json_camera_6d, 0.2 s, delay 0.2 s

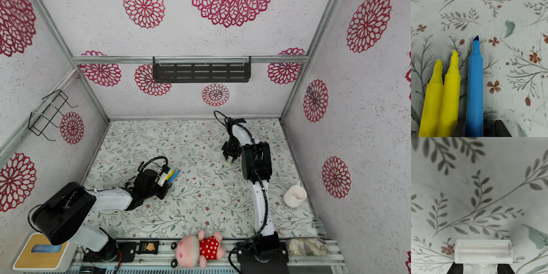R 135 122 1017, -7 73 68, 89 35 -30, 32. L -189 234 926, 42 0 91, 82 43 -38, 26. Camera 875, -1 -64 -77
{"right": {"position": [0.135, 0.122, 1.017], "rotation": [0.456, -0.583, 0.673, 0.888, 0.353, -0.296], "gripper": 0.032}, "left": {"position": [-0.189, 0.234, 0.926], "rotation": [0.394, -0.902, -0.178, 0.819, 0.432, -0.377], "gripper": 0.026}}

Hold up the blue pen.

{"right": {"position": [0.135, 0.122, 1.017], "rotation": [0.456, -0.584, 0.672, 0.888, 0.353, -0.295], "gripper": 0.032}, "left": {"position": [-0.190, 0.236, 0.927], "rotation": [0.394, -0.901, -0.181, 0.818, 0.434, -0.377], "gripper": 0.026}}
